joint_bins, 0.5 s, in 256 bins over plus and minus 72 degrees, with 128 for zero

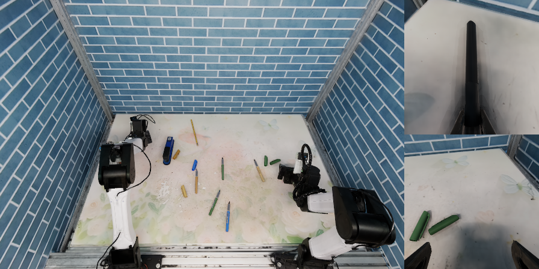R joints -7 90 20 43 0 1, 373 -353 61, 88 -12 -46, -14 -99 -1, 92. L joints 4 133 89 0 -14 -14, 582 382 15, 67 28 -68, 39 -92 0, 16. Camera -120 73 888, 64 -2 -77, -1 -100 1

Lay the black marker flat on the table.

128 128 128 128 128 128 255 128 128 128 128 128 128 34
